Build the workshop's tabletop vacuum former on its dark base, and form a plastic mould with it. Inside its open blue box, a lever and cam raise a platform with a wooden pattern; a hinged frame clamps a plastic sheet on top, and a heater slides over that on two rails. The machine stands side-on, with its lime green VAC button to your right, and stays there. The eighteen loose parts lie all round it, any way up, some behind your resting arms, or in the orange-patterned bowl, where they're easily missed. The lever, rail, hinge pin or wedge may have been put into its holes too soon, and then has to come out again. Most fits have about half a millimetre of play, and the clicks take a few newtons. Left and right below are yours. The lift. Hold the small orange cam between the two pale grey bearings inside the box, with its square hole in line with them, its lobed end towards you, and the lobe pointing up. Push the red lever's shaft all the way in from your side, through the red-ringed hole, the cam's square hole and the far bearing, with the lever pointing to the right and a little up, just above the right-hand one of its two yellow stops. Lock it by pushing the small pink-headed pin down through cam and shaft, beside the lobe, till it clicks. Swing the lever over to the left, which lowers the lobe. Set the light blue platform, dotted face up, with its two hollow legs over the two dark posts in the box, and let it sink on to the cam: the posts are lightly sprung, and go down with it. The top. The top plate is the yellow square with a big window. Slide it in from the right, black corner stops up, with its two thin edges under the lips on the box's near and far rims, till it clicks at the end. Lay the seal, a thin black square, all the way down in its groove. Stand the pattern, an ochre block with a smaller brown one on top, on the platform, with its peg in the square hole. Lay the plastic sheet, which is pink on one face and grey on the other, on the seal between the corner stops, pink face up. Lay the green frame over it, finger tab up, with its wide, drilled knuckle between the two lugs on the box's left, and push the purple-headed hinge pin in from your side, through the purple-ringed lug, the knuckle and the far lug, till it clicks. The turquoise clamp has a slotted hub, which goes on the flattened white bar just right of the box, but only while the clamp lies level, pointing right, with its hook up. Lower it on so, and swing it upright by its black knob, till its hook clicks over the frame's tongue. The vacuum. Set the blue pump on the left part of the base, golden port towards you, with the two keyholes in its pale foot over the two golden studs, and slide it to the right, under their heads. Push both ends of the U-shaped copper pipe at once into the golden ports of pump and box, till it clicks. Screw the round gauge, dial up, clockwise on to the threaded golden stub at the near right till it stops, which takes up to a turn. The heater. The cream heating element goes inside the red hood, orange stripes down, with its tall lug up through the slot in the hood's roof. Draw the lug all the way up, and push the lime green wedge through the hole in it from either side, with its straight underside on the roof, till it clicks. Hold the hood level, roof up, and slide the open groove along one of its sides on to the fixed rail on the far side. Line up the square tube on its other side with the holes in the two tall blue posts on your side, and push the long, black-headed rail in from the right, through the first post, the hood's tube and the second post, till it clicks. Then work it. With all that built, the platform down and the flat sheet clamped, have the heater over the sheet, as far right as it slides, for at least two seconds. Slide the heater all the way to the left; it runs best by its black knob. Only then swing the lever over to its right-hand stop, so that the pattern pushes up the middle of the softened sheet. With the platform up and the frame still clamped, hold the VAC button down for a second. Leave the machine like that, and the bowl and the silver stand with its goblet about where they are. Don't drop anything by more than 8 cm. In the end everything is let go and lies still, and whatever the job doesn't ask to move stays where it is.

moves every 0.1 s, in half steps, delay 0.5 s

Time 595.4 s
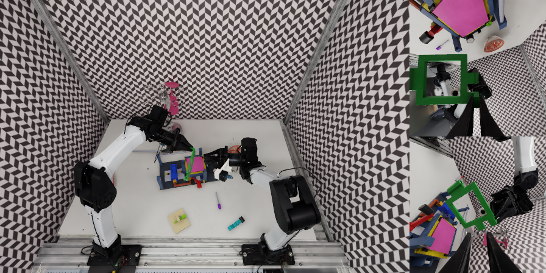C551 R498670356401504515501405532027 L487662366583555492527473593008

R482514496446524492500
R485516495446524490500
R487520494446526490500
R491524490444526489500
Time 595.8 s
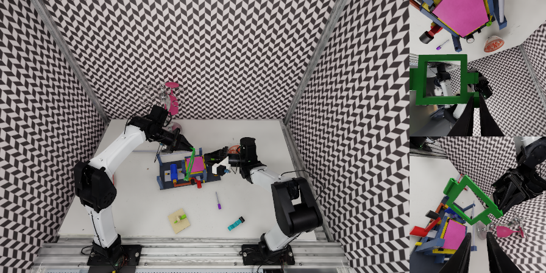C551 R498673357403512522502417556027 L487662366583555491527473593008

R494526487444528489500
R494530485445528488500
R498530482447530488500
R501534479448530486500
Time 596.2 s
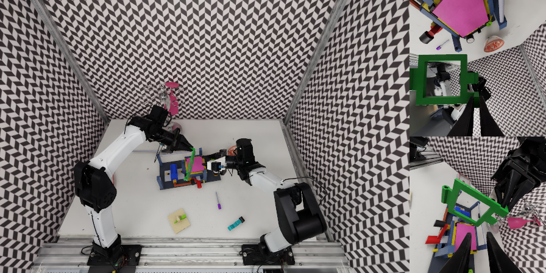C551 R496674356406522528506433574027 L487662366583555491527473593008

R503532478450530487500 L508504501508504509493
R505534479456528487500 L514508503515506518493
R505532480462524489500 L520508505519508524493
R505526485472518490500 L516514508516506520493
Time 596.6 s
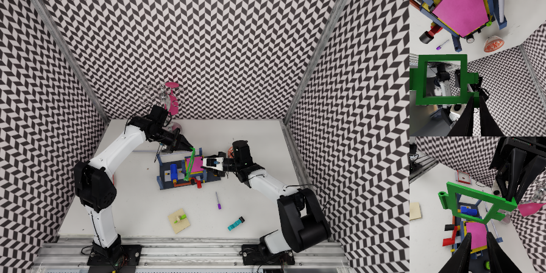C551 R495676354411534532514453587027 L487662366583555491527473593008

R505524485475514492500 L509524510514506522493
R505522485477514492500 L507530511515504524493
R504520482477514492500 L511526512518506527493
R503520480477514492500 L511522510520506528493
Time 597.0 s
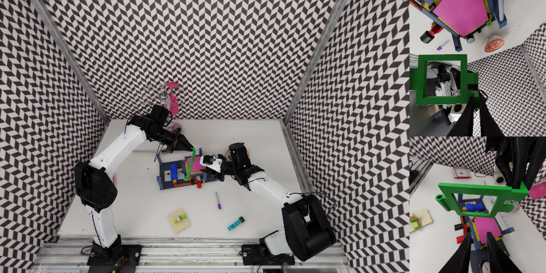C551 R495679352418545535524472593027 L488661366582557491529472591008

R502518482481512494500 L507520511516504522493
R503516486487508494500 L499522510511502517493
R501512492491504495500 L496522511506500513493
R498508493495500496500 L498518512507500511493
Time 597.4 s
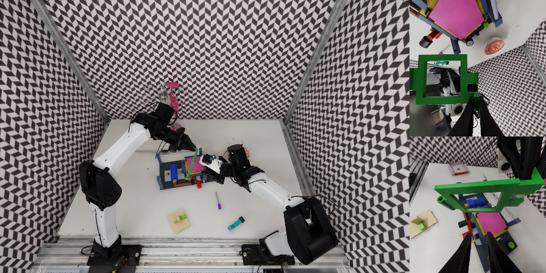C551 R496682350422552536532482593028 L490661366577563492535469588008

R496506492 L501516511506500508493
R496504494 L501514511506500508493
R495502496 L501510509504500506493
L502506505
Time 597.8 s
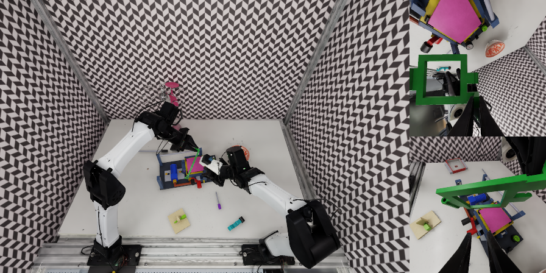C551 R497683349426556537537488592028 L492662366572569494540466585008

hold
hold
R499496504
R499496504
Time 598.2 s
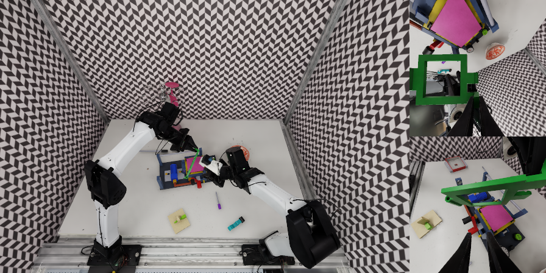C551 R497684348426557536537489592028 L492664367570571495541466585008

R499496504
R499496504
R499496504
hold
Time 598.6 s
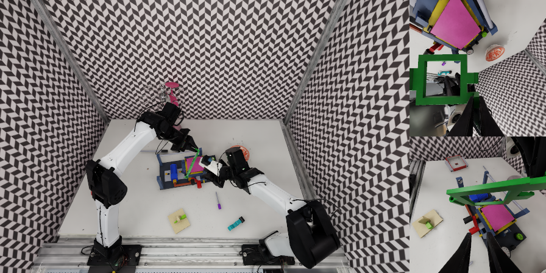C551 R496684348427558535537490593028 L492664367569572495541466585008

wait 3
R506510489489510496500 L508504501511506510493
R512520479475522492500 L516508503520510522493
R519526469466532488500 L521514505529516531493
R527526463462538487500 L518522504531516538493
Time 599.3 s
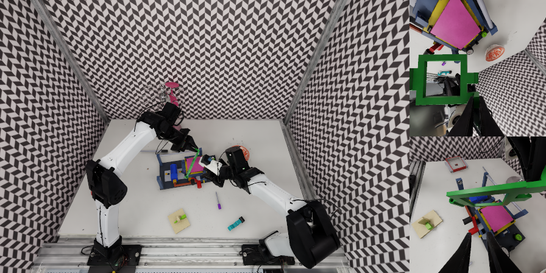C551 R496684348426558536537489592028 L492664367569572495541466585008

R534526461463542485500 L507528504532516543493
R541532459462546483500 L498530506533514545493
R547538457460548482500 L494526506535516546493
R552540454460550480500 L492524506535516546493
R557540452463552479500 L491520508535516546493
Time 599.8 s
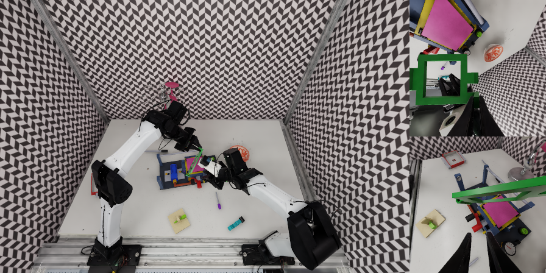C551 R497686346432564535543496590028 L497663368564577499549460578008

R558542448465552478500 L489518507535516546493
R557544444468554476500 L485516506535518546493
R558548442469556474500 L484514503536518548493
R551552433473558474500 L482516502536518548493
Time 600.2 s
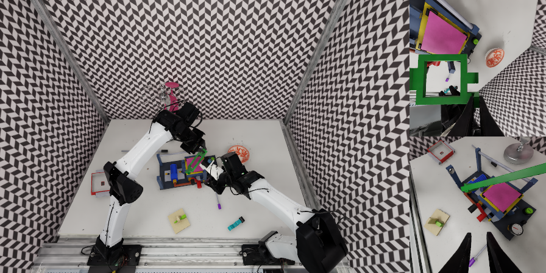C551 R501689341443574536559506581028 L501665367549587508563458565008

R547554430477560473500 L484516503536518548493
R546552427486562474500 L485528506533518551493
R552548435492566474500 L489536513533518551493
R557538445505568479500 L492558516532518553493
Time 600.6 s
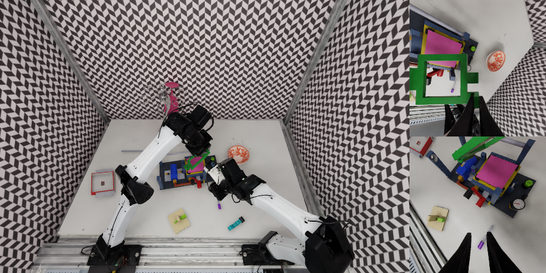C551 R506693335458584535575511565028 L504665367536591519576460550008

R562530454515570482500 L492576516530518555493
R557534481515558486500 L491580514529516552493
R550534509514546490500 L492552516531516538493
R542536525513536494500 L498506525535514522493
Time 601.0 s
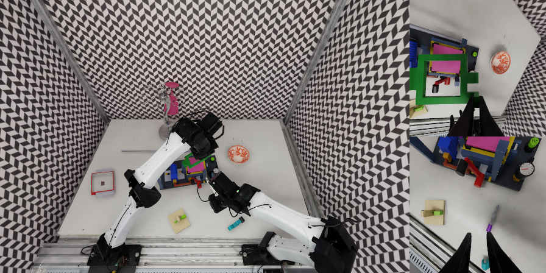C551 R508699324475591532588507547028 L506667365521593531588468535008

R531530521510524495500 L497474528532508511493
R522518516510516497500 L493482527525504507493
R516510514507512498500 L487492521519500506493
R517508512507510498500 L485498514515500505493
